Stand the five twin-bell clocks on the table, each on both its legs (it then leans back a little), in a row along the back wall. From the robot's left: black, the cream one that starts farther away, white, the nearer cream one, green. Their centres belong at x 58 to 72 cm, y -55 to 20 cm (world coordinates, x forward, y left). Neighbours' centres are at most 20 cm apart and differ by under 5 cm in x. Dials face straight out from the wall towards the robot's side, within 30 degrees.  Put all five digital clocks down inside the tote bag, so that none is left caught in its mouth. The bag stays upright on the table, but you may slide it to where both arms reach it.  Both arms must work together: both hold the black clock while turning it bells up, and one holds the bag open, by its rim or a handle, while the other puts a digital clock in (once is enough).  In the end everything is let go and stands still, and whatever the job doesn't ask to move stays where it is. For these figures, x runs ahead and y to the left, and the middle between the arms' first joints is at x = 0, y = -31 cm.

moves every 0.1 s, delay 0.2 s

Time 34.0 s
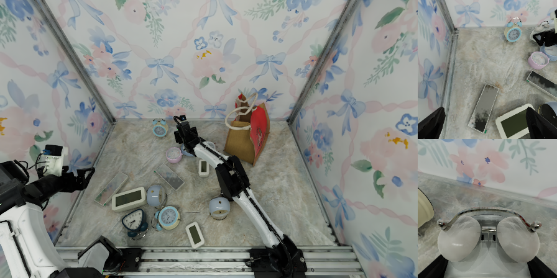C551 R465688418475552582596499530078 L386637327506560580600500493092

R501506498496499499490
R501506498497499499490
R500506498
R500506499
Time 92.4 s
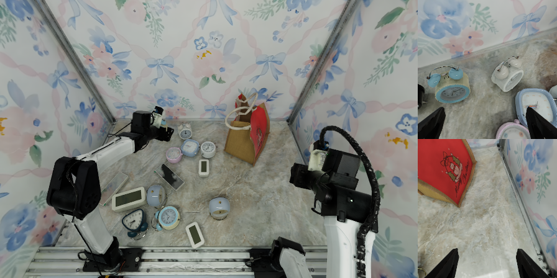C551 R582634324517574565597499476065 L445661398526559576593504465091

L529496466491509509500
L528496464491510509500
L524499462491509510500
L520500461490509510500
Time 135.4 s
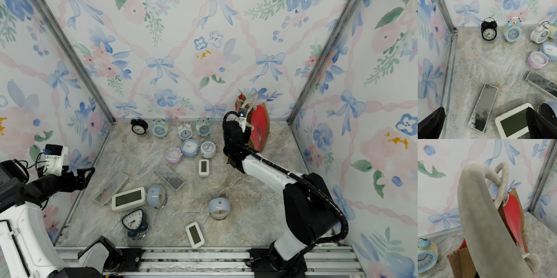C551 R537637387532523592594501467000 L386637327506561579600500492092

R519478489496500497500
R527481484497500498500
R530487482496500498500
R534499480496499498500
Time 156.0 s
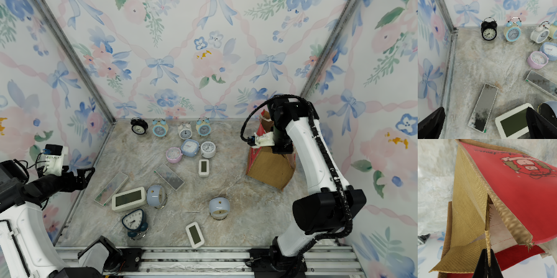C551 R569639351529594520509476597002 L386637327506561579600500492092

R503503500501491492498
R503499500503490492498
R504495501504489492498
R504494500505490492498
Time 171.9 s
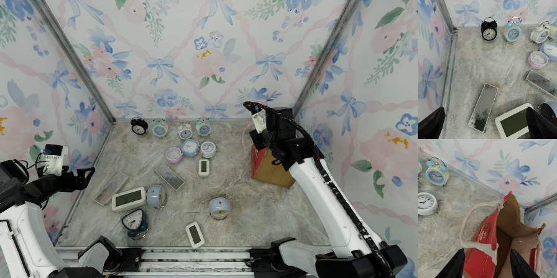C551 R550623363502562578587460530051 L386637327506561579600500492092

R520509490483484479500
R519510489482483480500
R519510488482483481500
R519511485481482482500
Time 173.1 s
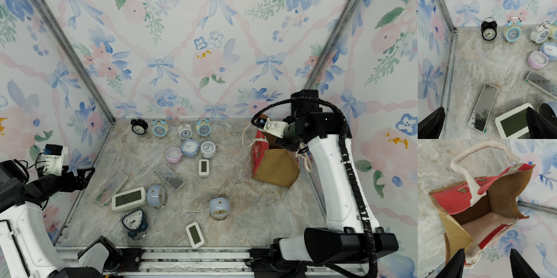C551 R569623354512584553534447577051 L386637327506561579600500492092

R506519490485491499500
R504517494488493501500
R505515496490495501500
R505515497490497502500
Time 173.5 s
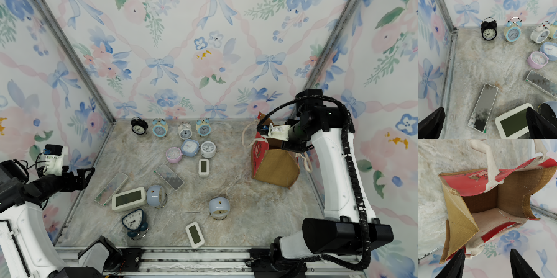C551 R573627352512589543522455587051 L386637327506561579600500492092

R503513498491497502500
R503513498492498503500
R503513498492499503500
R502512498492499503500
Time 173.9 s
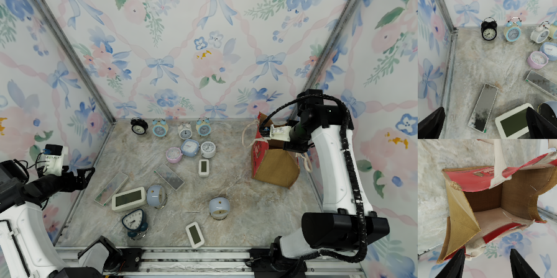C551 R574629352511591539519459589051 L386637327506561579600500492092

R501511497493499503500
R500509497494499503500
R499507495495500503500
R499507495495500503500
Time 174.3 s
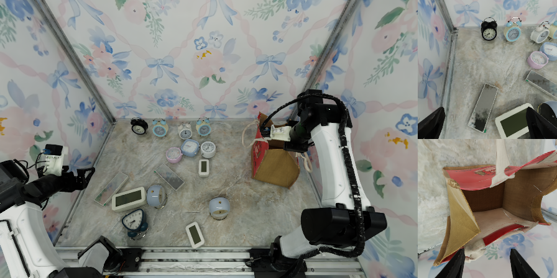C551 R575631353511592537518461590051 L386637327506561579600500492092

R499507495495500503500
R499507496495500502500
R499505498496500502500
R499502499
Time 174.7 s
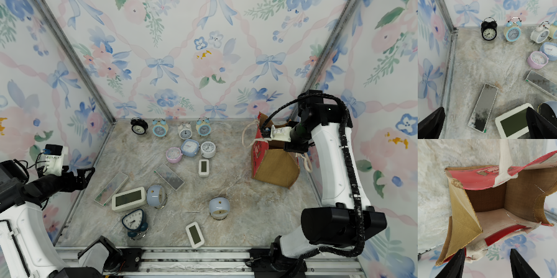C551 R575632352510593535519463591051 L386637327506561579600500492092

hold
hold
hold
hold
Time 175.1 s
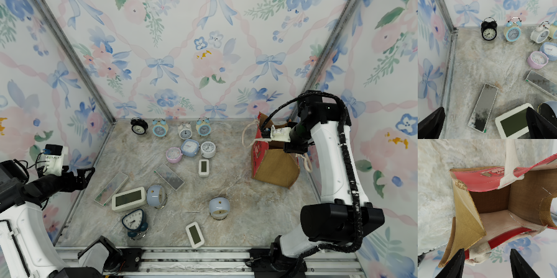C551 R575633352508594533519466592051 L386637327506561579600500492092

hold
R501503501
R502506501
R505515503500499499500
R506523504499498499500
R506527505
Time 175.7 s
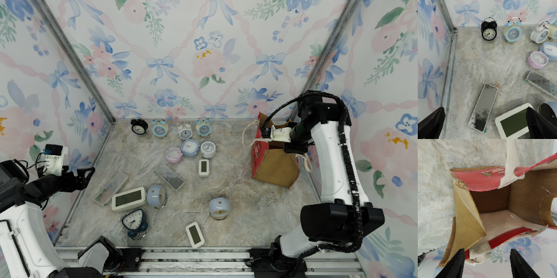C551 R575634352508594532519467592051 L386637327506561579600500492092

R505526507
R503524508504499499500
R502519509505499499500
R501509508506499499500
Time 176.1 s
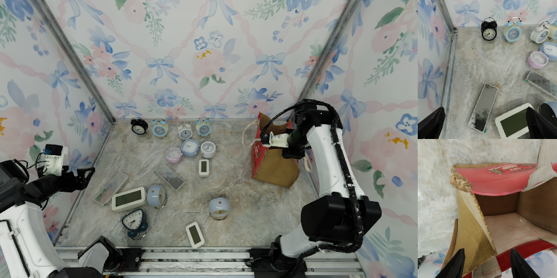C551 R577644352508596527518472594051 L386637327506561579600500492092

R501503507506499499500
R501502505505500499500
R500500502504500499500
R500499500503500499500
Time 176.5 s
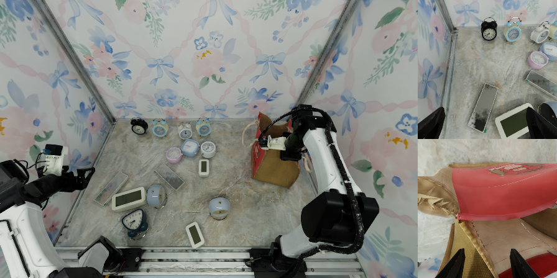C551 R578650354508596528518471594051 L386637327506561579600500492092

R499497497503500500460
R499497495503500500460
R497497491503500500467
R497500489502499499485
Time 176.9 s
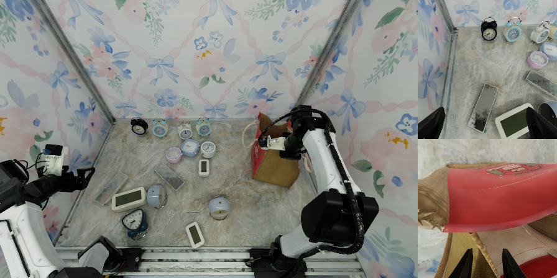C551 R578650354508595529518470594024 L386637327506561579600500492092

R497502491501499499492
R497504493
R497504493
R498505491
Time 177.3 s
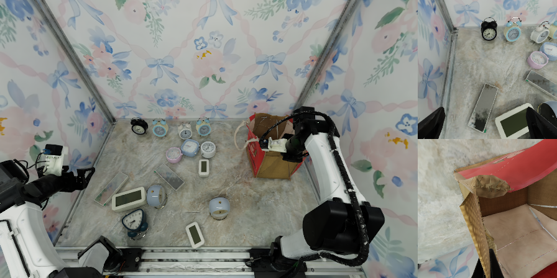C551 R577648351508595531518468593003 L386637327506561579600500492092

R498505491
R497505489
R497505490
R498505491
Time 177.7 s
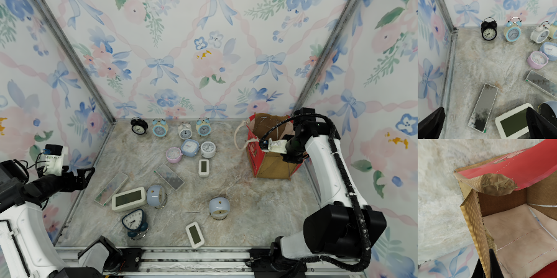C551 R577648351508594533518466592003 L386637327506561579600500492092

R498505492
R498505492
R498505492
R498505492
R498505493
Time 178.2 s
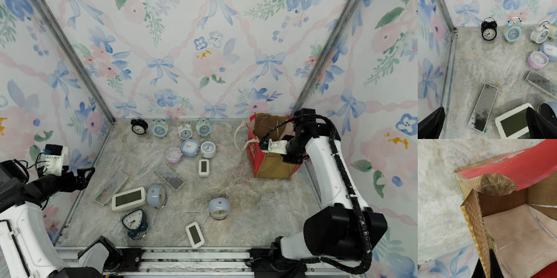C551 R577648350508594533518466592003 L386637327506561579600500492092

R498504495
R499504496
R499504497
R500504497
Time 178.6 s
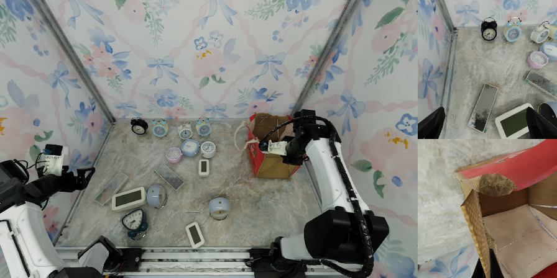C551 R577648349509594534518465592003 L386637327506561579600500492092

R500504497
R500502497
R500501497
R501498497498501500498
R501495496498502500498
R503493494498505500498
R505492493499508500498
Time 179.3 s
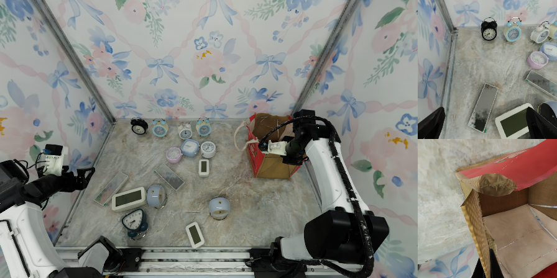C551 R576648349509594533518465592003 L386637327506561579600500492092

R508492494500511500498
R510491494501512500498
R509491495502510499498
R510492495502510499498
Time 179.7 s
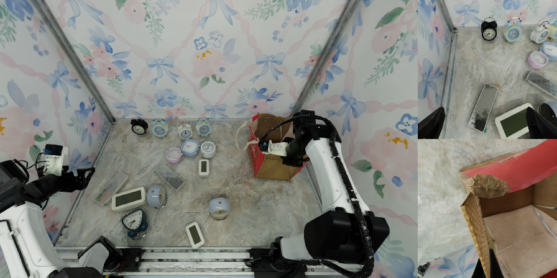C551 R577648347510595530524469592003 L386637327506561579600500492092

R511492495503510498498
R511492497503509498498
R511494497503507498498
R511496499503507497498
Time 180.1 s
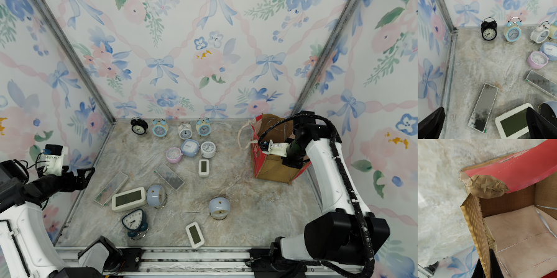C551 R577649345511595528531470590003 L386637327506561579600500492092

R511497499503506497498
R511498500503506497498
R511498502502505497498
R511498502502505497498
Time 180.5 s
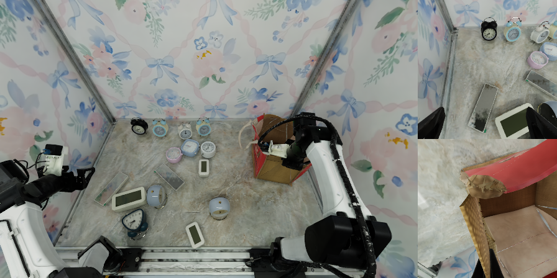C551 R577649344511595529533469589003 L386637327506561579600500492092

R511498502502505497498
R511498502502505497498
R511498502501505498498
R510498501501504498498
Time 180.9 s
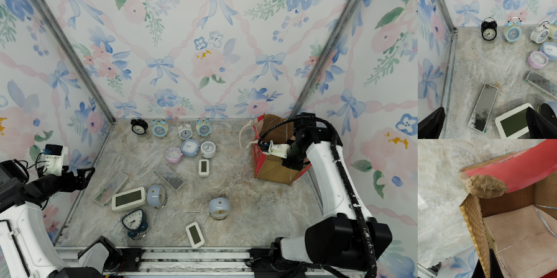C551 R577649344512595529533468589003 L386637327506561579600500492092

R508499500500503498498
R505499501
R502499501
R501499501
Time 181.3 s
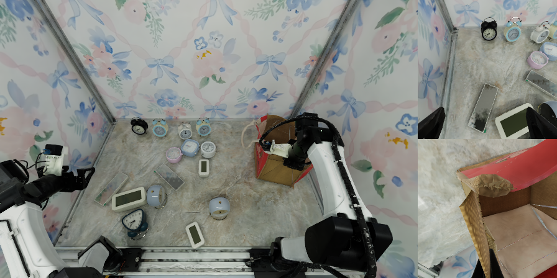C551 R579648344514595530537467587003 L386637327506561579600500492092

hold
hold
hold
hold
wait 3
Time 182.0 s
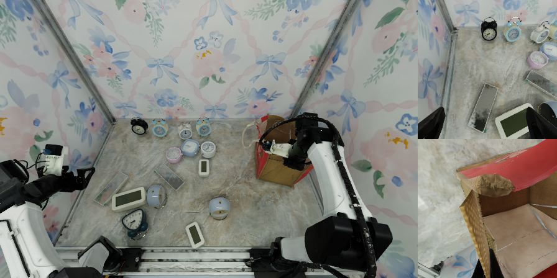C551 R580648344514595530537467587003 L386637327506561579600500492092

hold
hold
hold
hold
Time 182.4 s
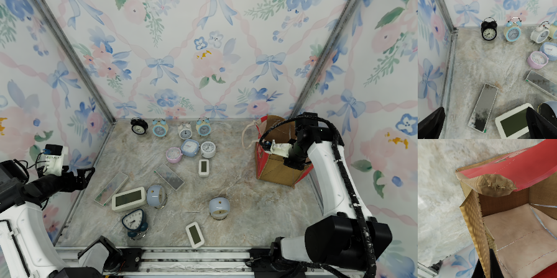C551 R580648344515594530536467587003 L386637327506561579600500492092

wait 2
R500500500500500500540
R500500500500500500540
R497499501501500502534
R493498504503500504509
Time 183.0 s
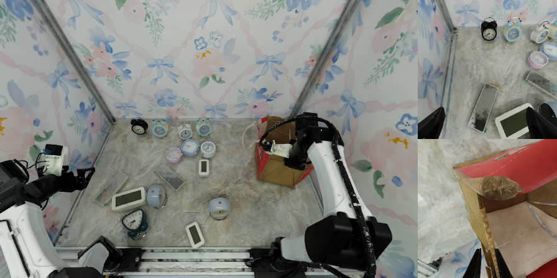C551 R581649343518595527535468588028 L386637327506561579600500492092

R493498505504500505505
R494498505503500504500
R495498504503500504500
R496498504503500503500
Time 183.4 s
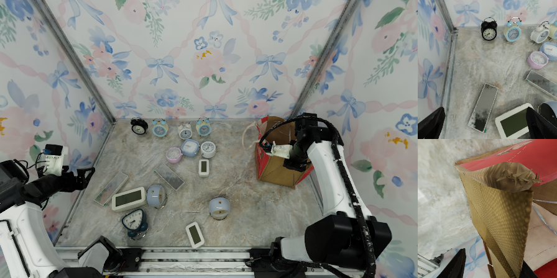C551 R582649343518595526535469588049 L386637327506561579600500492092

R498498504503500502500
R499498502
L504502500499500498500
L507504501498499496500
